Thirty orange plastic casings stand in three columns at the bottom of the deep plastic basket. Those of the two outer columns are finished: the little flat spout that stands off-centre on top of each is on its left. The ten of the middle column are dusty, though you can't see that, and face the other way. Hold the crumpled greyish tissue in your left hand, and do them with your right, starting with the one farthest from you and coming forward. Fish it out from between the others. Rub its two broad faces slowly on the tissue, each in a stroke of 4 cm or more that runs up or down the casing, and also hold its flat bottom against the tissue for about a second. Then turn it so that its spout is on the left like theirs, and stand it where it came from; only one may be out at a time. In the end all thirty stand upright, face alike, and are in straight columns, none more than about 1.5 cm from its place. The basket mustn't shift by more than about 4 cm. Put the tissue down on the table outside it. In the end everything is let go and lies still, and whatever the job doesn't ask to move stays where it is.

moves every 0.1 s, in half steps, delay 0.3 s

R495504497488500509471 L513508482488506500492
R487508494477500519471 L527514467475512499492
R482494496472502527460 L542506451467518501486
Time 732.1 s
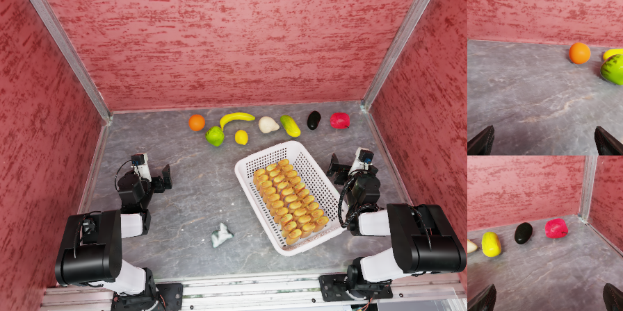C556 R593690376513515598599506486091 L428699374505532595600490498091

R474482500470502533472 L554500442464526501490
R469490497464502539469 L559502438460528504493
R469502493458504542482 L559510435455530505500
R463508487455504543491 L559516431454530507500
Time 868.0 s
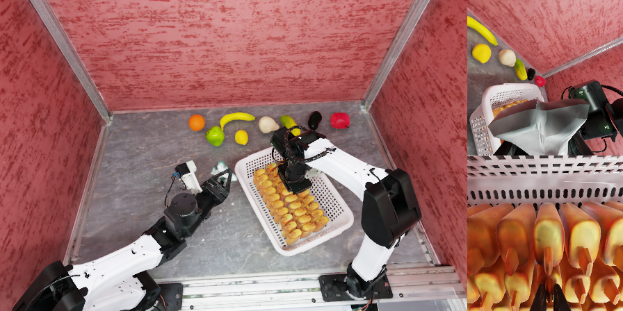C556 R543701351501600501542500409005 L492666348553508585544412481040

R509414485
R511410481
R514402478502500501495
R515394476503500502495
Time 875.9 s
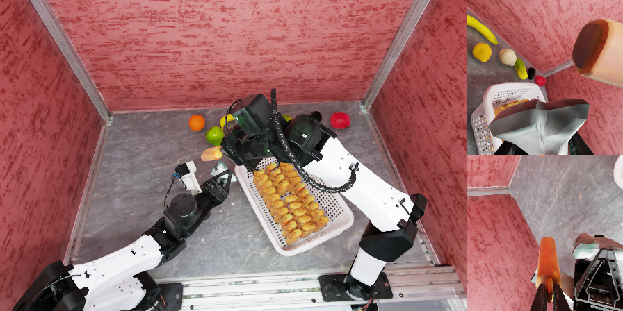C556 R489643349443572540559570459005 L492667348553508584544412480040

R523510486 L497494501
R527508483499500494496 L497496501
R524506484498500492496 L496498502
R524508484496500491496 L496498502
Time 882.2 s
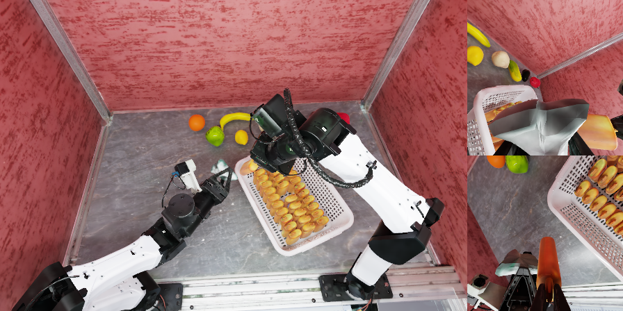C556 R515651345468590531583542464005 L492664348554505584543412478040

R558528493499468486496 L502512501
R555530494498470487496 L502508501
R555532494497468486496 L502506501
R553532495496466488496
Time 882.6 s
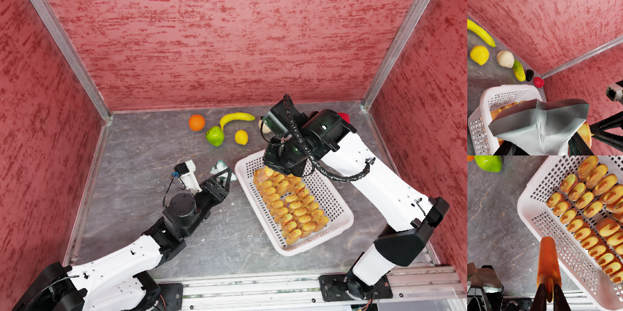C556 R526660347479594526592528473005 L492666348553507585544412480040

R547526496496468488496
R543524496497462489496
R535518496498456492496
R525508494500462496496
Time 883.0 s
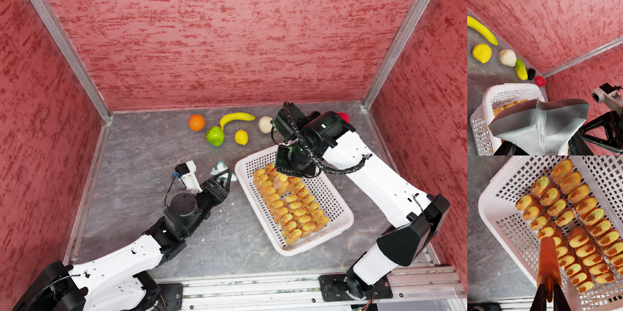C556 R536670348489598518598514483005 L492667348553508585544412481040

R510496495506430494496
R497486493511396493496
R494484491513366489496
R494484491515352488496
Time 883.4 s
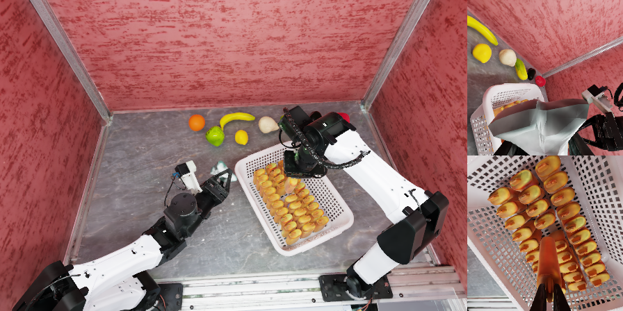C556 R542674348494599514600505503005 L492667348553508585544412481040

R494484491516346486496
R493484493516342486496
R493484493516342486496
R493484493516340486496
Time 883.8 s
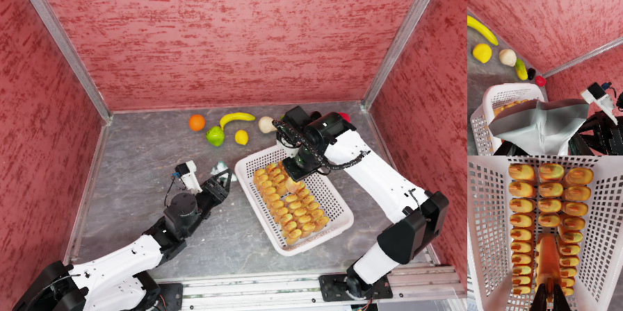C556 R542674348494599514577496564005 L492667348553508585544412481040

R493484493516340486496
R491484492516340486496
R489496495510384492496
R487508499506426499496
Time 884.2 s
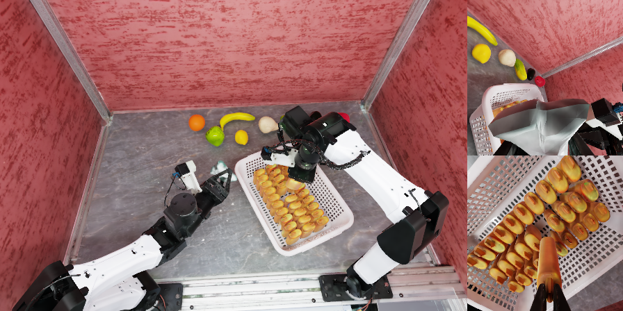C556 R542674348495599514511487599005 L492666348553508585544412481040

R485514498501462506496
R483510497499480509496
R484508495498490508496
R484508495496494510496
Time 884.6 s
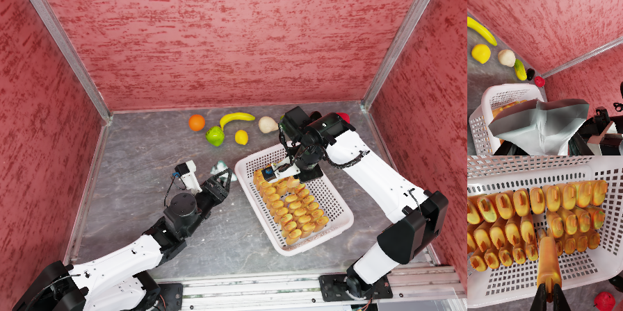C556 R542676349496599515464485592005 L492666348553508585544412481040

R486514492495496509496
R486516492493498507496
R486514492493498507496
R486510492495498509496
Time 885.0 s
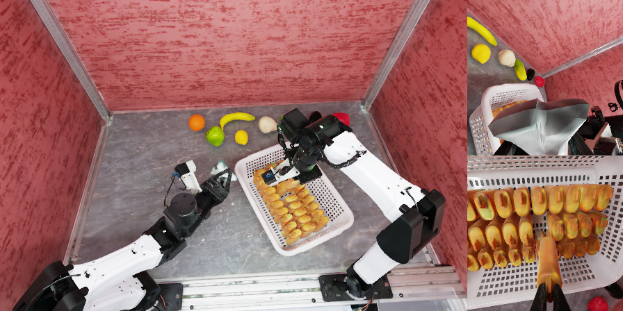C556 R542678349496599514461486591005 L492666348553508585544412481040

R487506490496498510496
R487500490496498510496
R487496490498498511496
R487494490497498512496
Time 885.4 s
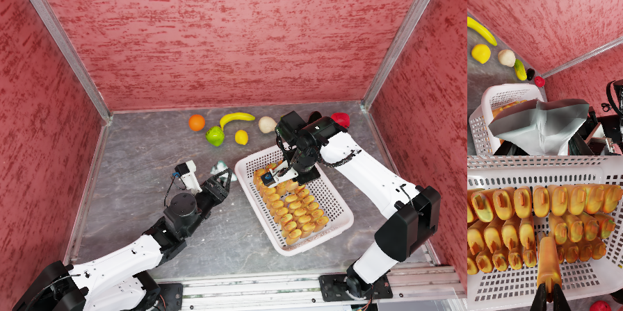C556 R542681349498599512461488591005 L492666348553508585544412481040

R487494490497498512496
R487492490495498511496
R488492488496500510496
R491492492498500508496
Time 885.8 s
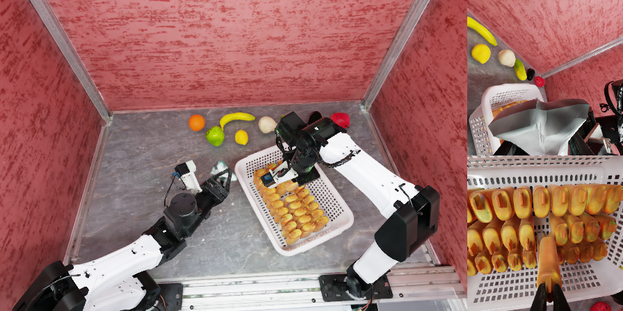C556 R541681350497599513460487591005 L492666348553508585544412481040

R494492494500500507496
R496492495
R499492497
R500494500
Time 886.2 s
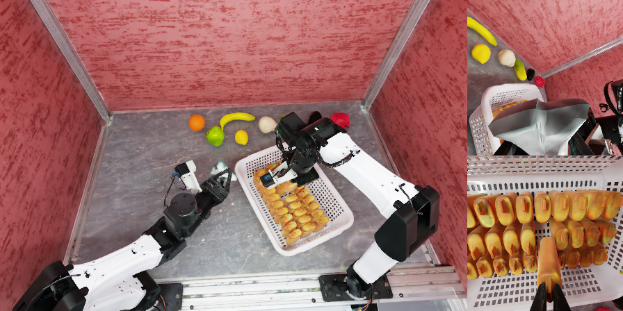C556 R540681349494599511460488591005 L492666348553508585544412481040

hold
hold
hold
R496512502497500498496
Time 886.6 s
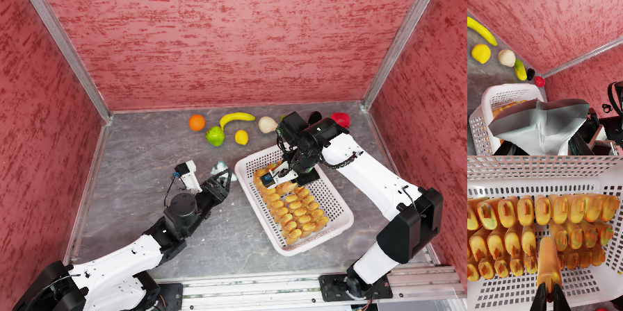C556 R540680348492599511460487591005 L492666348553508585544412481040

R493522503493500496496
R492536505491498492496
R491550506486498489496
R490560508486500489496
R492564509485500491496
R492566509490500494496
R494564506491500495496
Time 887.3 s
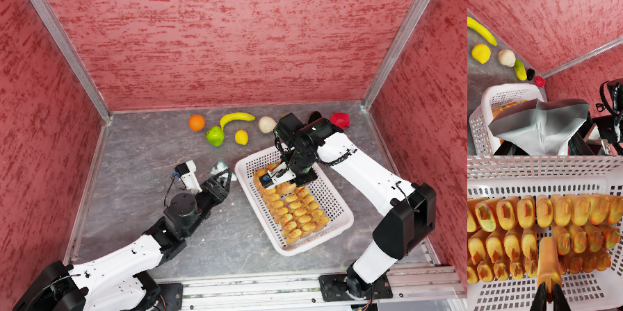C556 R539685349495600507460492591005 L492666348553508585544412481040

R493554503493500496496
R495546504
R495542504
R497542501
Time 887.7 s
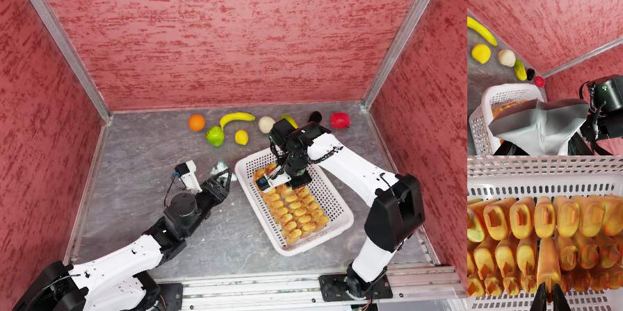C556 R539693350498600503460496591005 L492666348553508585544412481040

R496538500495500497496
R496536500495500497496
R497536498493500496496
R499536497493502496496
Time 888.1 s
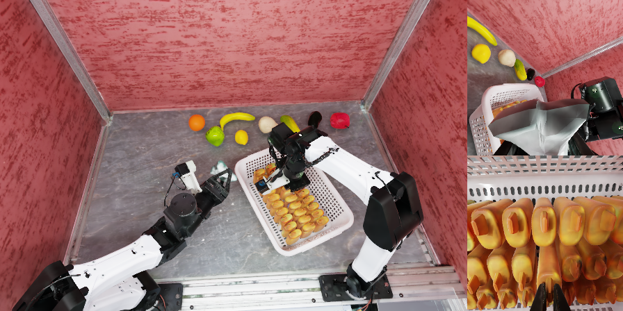C556 R539697350498600503460496591005 L492666348553508585544412481040

R497530498495502497496
R496522500
R496518500
R498516499
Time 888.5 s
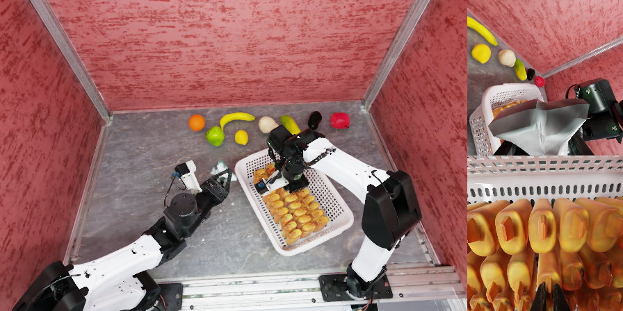C556 R538699351498600503460497591005 L492666348553508585544412481040

R498516496
R498516496
R498516496
R498516496495500497496
R499514497
R498508499
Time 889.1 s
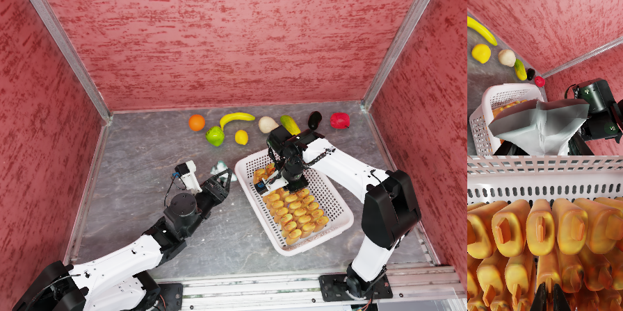C556 R538700351498600503460496592005 L492666348553508585544412481040

hold
hold
hold
hold
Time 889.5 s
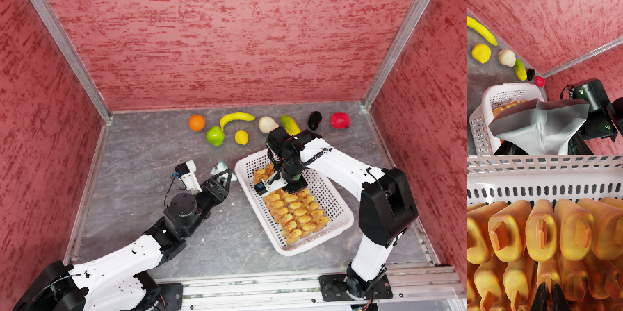C556 R538701351499600501460499592005 L492666348553508585544412481040

R500500500500500500515
R500500500500500500515
R500500500500500500511
hold
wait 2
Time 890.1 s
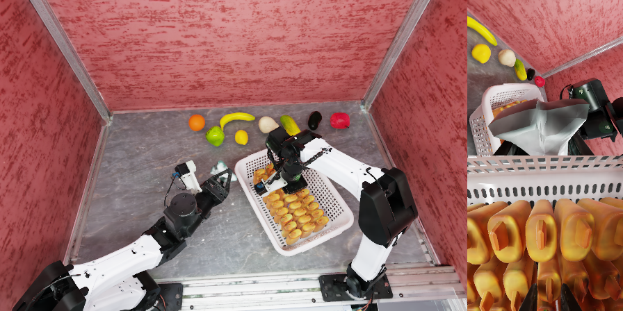C556 R538702351499600501460499592018 L492666348553508585544412481040

R501480498
R502462497502500501500
R511444490503500502500
R518430485506502506500
R531448472507502504500
R537464466505502503500
R535484470
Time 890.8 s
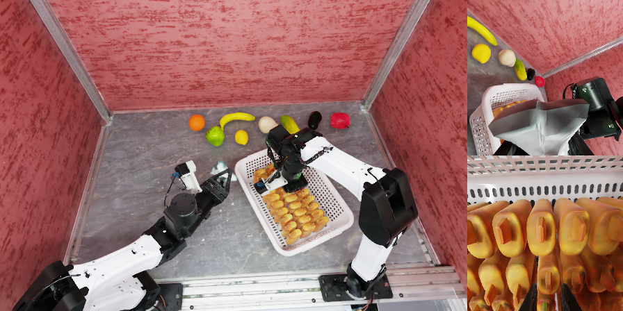C556 R539698350499600501460499592018 L492666348553508585544412481040

R524508480
R513518489497498498500
R508520495
R504516500498498499500
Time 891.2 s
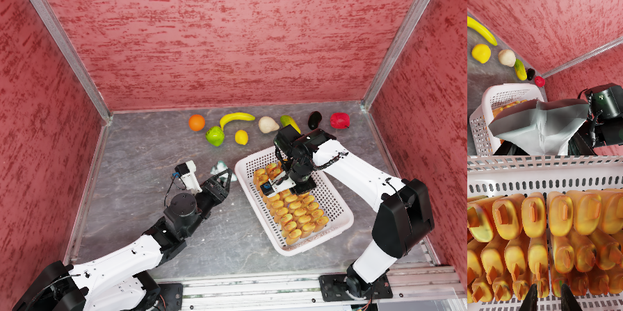C556 R543695346498600502462497592018 L492666348553508585544412481040

R503516502
R504518500
R504520498
R505522496497498498500
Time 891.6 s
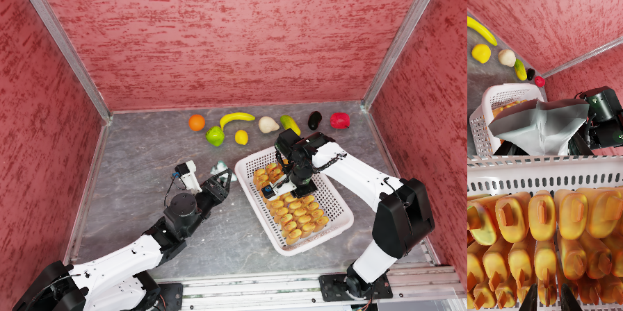C556 R543698345499600501462499593018 L492666348553508585544412481040

R504518498
R503512499
R504508498
R504504498
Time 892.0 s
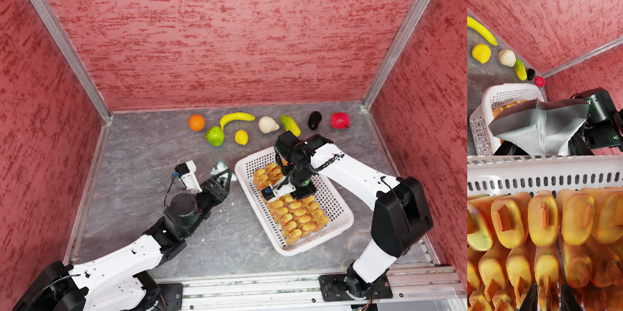C556 R544700345500600500462500593018 L492666348553508585544412481040

R504504498
R505504496
R504502498
hold
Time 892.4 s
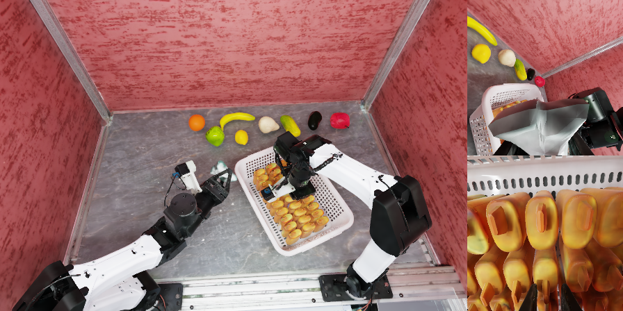C556 R544701345500600500462500593018 L492667348553508585544412481040

hold
hold
hold
hold
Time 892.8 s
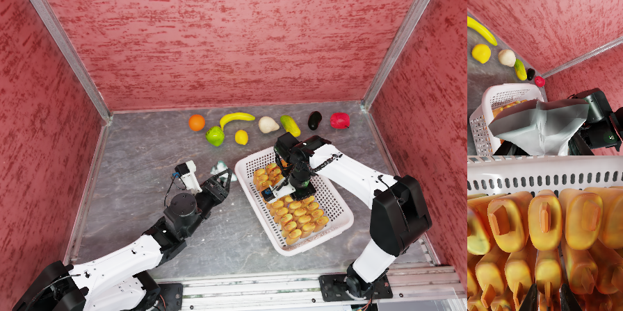C556 R544702345500600499462501592018 L492667348553508585544412481040

R500498500500500500481
R500498500500500500481
R500498500500500500495
hold
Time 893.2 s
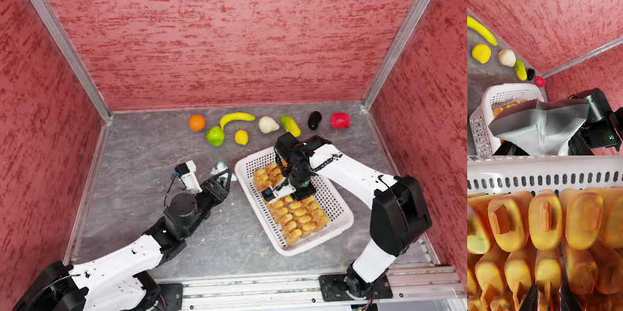C556 R544702345500600499461501592005 L492667348553508585544412481040

hold
R501478498502500501496
R502456497505500503496
R504434493
R503416495505500503496
R503406495
R506408490
